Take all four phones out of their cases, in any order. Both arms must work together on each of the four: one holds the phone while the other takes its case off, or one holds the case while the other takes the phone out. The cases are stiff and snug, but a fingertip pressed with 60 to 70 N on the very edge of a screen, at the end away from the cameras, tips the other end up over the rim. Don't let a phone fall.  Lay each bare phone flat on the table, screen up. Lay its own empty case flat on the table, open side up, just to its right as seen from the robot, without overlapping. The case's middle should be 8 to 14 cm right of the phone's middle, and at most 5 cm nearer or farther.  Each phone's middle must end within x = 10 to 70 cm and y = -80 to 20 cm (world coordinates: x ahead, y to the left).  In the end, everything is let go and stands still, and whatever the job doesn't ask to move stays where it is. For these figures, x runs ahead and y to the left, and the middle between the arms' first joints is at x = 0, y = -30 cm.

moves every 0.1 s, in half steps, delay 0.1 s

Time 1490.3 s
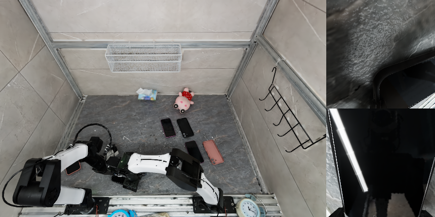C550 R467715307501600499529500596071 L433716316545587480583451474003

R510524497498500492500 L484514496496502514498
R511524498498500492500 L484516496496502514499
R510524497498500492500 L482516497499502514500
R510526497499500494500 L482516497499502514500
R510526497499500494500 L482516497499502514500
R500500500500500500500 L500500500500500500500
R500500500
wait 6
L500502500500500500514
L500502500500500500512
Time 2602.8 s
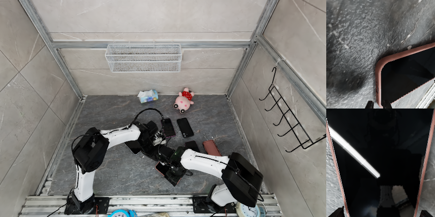C550 R519714313500600499567501574071 L492712334540584464566446447012

R496498498
R494498497
R496502498
R497504499
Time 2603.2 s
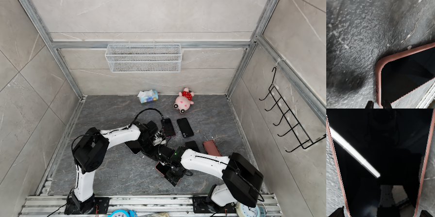C550 R519713313500600499567501574071 L492712334540584464566446447012

R498506501
R498508501
R498508501
R500508500
R500506500
R502508499
R502508499
R502506499
R503506498
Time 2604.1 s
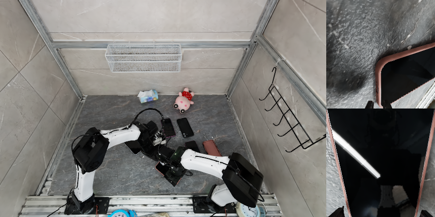C550 R519713313500600499568501574071 L492712334540584464566446447012

R505506497
R505506497
R503504498
hold
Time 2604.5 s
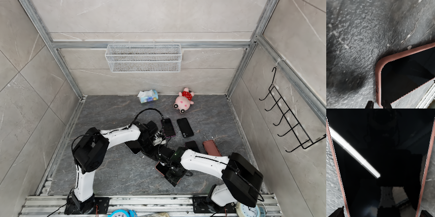C550 R519714313500600499568501574071 L492712334540584464566446447012

hold
hold
R500500500500500500514
R500500500500500500514
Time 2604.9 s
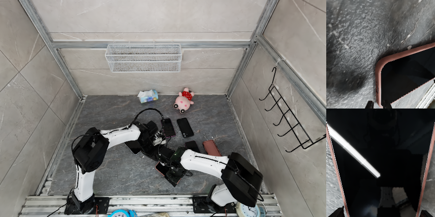C550 R519714313500600499568500574077 L492712334540584464566446447012

R500500500500500500508
hold
hold
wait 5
R500500500500500500487
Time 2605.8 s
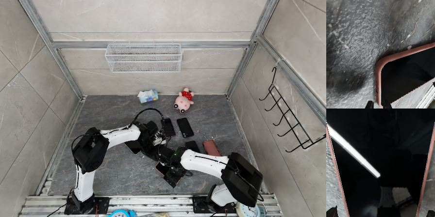C550 R519714313500600499568500574084 L492712334540584464566446447012

R500500500500500500487
R500500500500500500492
hold
hold
